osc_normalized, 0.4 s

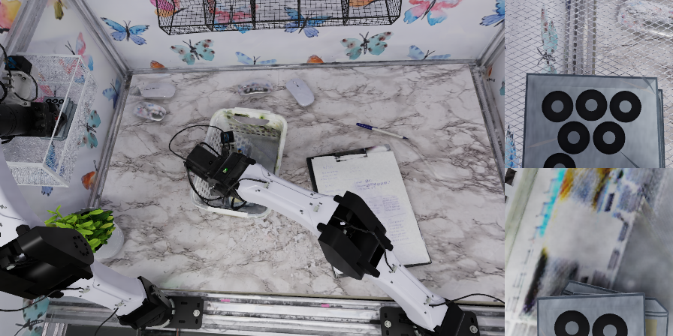R 329 140 69, 44 9 -89, 16 -99 -2, 79. L 363 512 311, 56 11 -82, 3 -99 -12, 57. Camera 0 -5 854, 41 12 -90, 5 -99 -11

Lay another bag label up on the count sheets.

[-0.001, 0.003, -0.005, -0.008, -0.007, -0.005, -0.71, -0.002, -0.001, 0.001, 0.000, 0.000, 0.000, 0.03]
